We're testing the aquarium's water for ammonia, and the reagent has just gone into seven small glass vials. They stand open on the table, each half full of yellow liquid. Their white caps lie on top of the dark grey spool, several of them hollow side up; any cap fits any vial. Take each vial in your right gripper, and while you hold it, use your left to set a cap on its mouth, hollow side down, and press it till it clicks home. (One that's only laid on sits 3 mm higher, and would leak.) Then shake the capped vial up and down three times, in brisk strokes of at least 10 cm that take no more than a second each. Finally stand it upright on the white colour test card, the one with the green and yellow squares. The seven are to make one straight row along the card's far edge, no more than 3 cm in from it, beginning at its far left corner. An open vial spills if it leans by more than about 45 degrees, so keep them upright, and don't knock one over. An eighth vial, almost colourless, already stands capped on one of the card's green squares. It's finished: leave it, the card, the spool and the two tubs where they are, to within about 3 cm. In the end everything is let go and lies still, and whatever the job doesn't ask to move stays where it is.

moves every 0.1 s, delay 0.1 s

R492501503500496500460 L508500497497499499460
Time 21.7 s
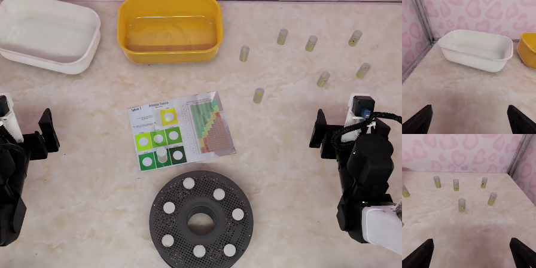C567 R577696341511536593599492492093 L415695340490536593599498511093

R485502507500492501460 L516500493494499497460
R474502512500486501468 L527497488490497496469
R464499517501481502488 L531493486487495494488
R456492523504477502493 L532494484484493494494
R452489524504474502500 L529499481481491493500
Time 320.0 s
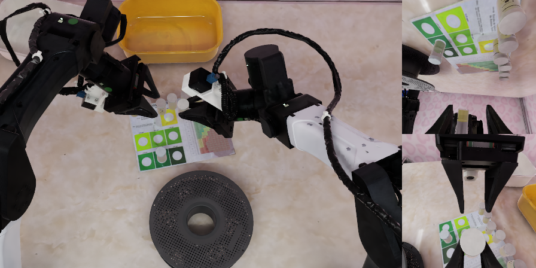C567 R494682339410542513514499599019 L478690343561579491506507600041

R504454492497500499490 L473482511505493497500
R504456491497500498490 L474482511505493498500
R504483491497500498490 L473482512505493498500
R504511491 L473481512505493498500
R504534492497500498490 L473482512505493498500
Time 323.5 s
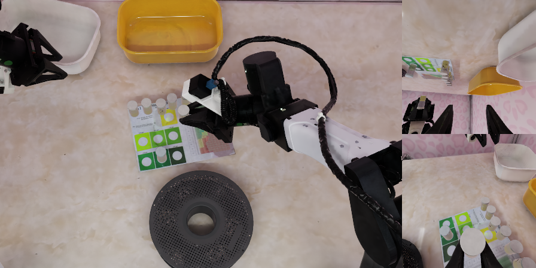C567 R494687338410543512514500599019 L433686361559578519466502594041

R503451494 L502498500
R504455493497501498490
R504455492496501498490
R504482492497501498490
R504511492497501499490
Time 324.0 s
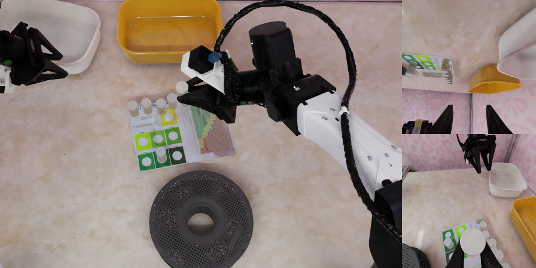C567 R494669339410542513514498599019 L434685361560577520467502594041

R504536492497501498490
R503548494497501498490
R501549499
R500549501
R500549501
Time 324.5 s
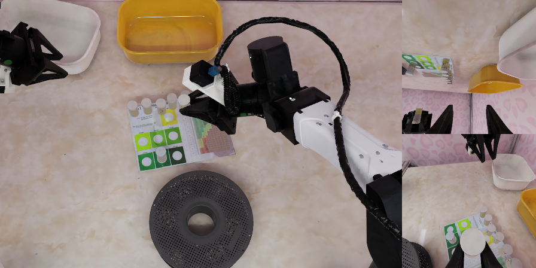C567 R495686337411544511514502599019 L434685361560577520467502594041

R500547502
R500545502
R501517502
R502490501
R509476510503499501490
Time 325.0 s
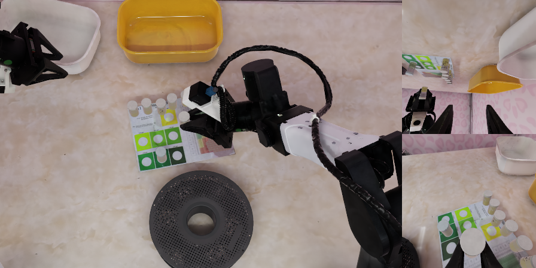C567 R495698337411545511513503599019 L434685361560577520467502594041

R516473518503498501490
R522480526503496501490
R526495525501495500490
R525514520498493498490
R524528515495493497490
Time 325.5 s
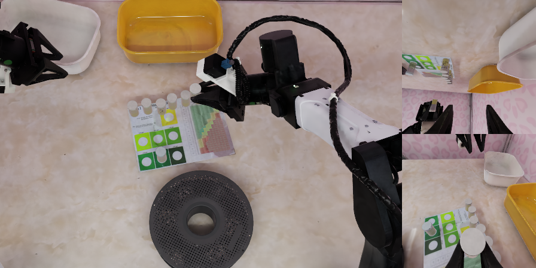C567 R503690351410542512511495599019 L434685361560577520467502594041

R522531513495492498490
R522528513496492499490
R519527513497492499490
R518528512496492499490
R510532505495493499490
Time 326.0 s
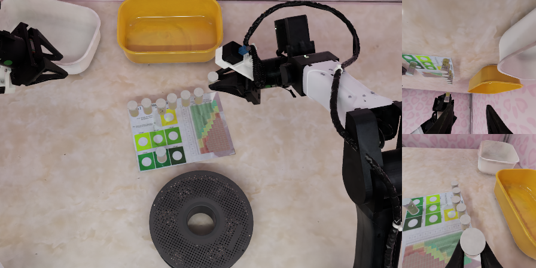C567 R511700363410543506504494600019 L434685361560577519467503594041

R504534498495494500490
R500529490494495500490
R496523489495496500490
R493517491496498500490
R493514492496498501490
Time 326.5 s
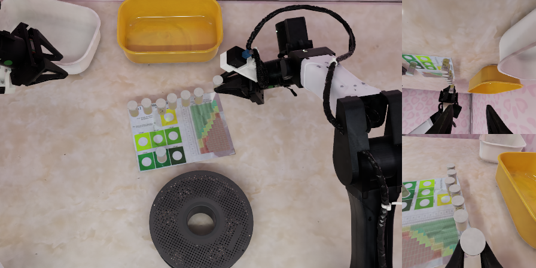C567 R512708364410544503501495600019 L434685361560577519467503594041

R492515492496498501490
R491518490495498500490
R492516490495499500490
R492514490495499500490
R493514490495499500490
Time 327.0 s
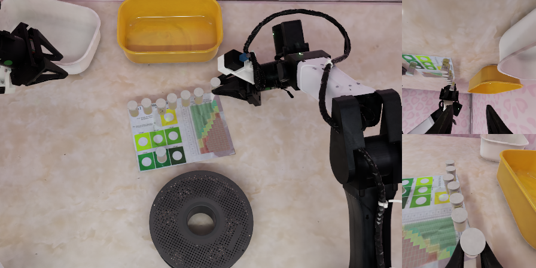C567 R511710364410543503500492600019 L434685361560577519467503594041

R494518489493499500490
R494520488492499500490
R494519488492499500490
R495514488493499500490
R495510488493499500490
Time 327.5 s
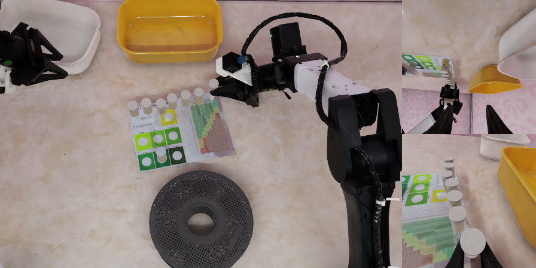C567 R510713364410543503500492600019 L434685361560577519467502594041

R495509488493500500490
R495509488493500500490
R496509488493499500490
R496507489494499500490
R498505492495499500490
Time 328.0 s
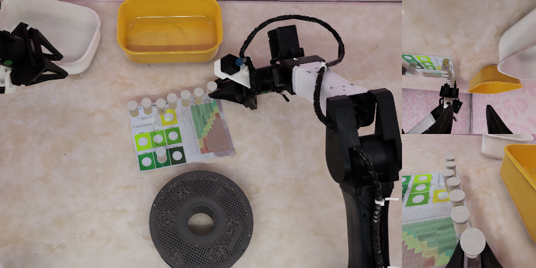C567 R509714363410543502499495600019 L434685361560577519467502594041

R500505494496500500490
R501504496
R501504498
hold
hold
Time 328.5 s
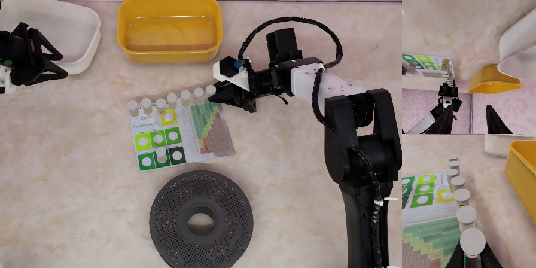C567 R509716361410543500499499600019 L434685361560577519467502594041

hold
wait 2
R501499501501500500537
R500499501501500499537
R500498501501500499529
R500498501
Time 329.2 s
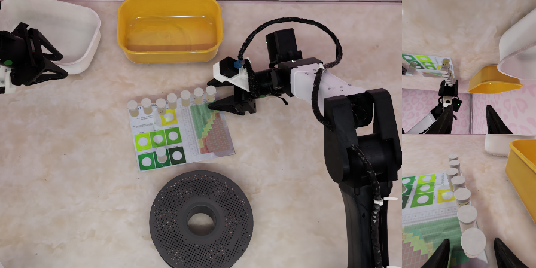C567 R509716361410543499499499600055 L434685361560577519467502594041

R503490501
R506482501
R510469501
R513455502503501500500
R510447502504504499500
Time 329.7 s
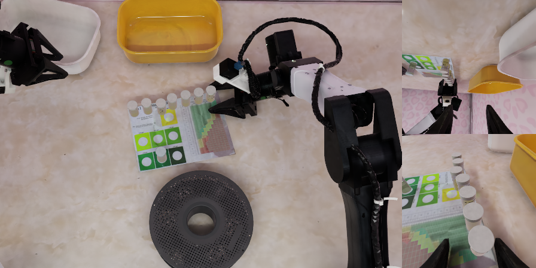C567 R510715359410544496498505600055 L434685361560577519467502594041

R508443503505507498500
R501452498502514494488
R495466495498520491488
R488478494497524488481
R482481498498526488488
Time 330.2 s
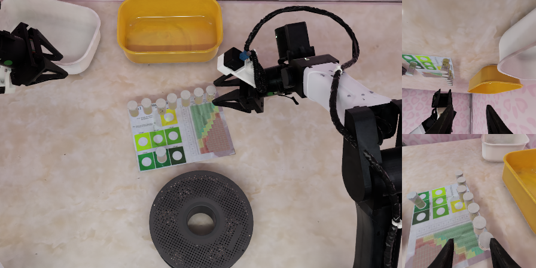C567 R510702354413550506512509599038 L434685361560577519467502594041

R481481503499528488482
R484481507500530488487
R486481508500531488483
R487482507500532488489
R487483507500532488494
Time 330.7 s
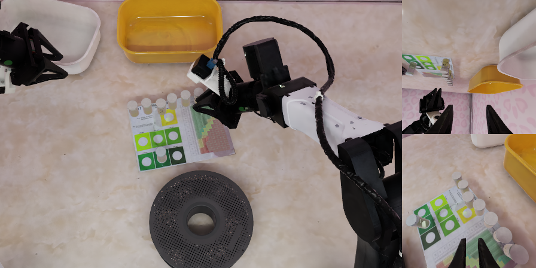C567 R500702347427565521539514591010 L434685361560577519467502594041

R488484507500533488500
R489485506500533489500
R491485506500533489500
R491482507501533489500
R489479510502533489500
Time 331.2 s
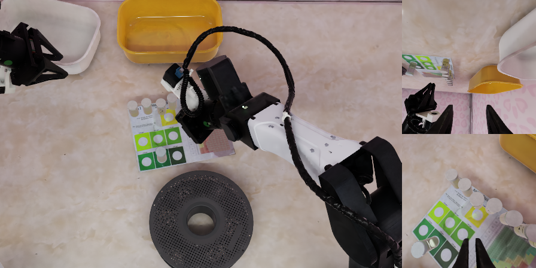C567 R490703342450580534568511572009 L434685361560577519467502594041

R489484511502533489500
R491495509500533488500
R501504509500526490500
R507509510500523491500
R510507513501520492500
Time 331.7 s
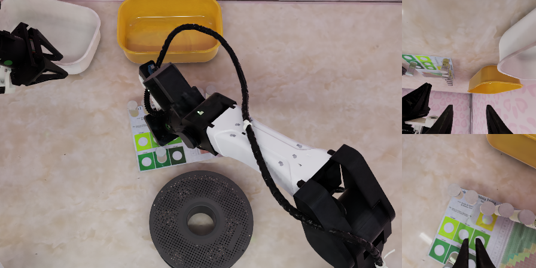C567 R484704340468586540584506554009 L434685361560577519467502594041

R505499516503516495500
R502498515505511497500
R503497514506508499500
R502497515507506499500
R501498516507505500500
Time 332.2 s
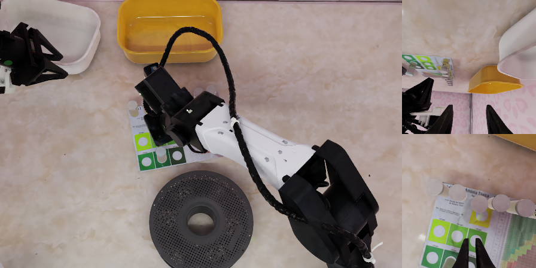C567 R485708342477589540589503545009 L434685361560577519467502594041

R500498517507504500500
R499498517508504500500
R499497518508504501500
R499494518508504501500
R499492518508504501500
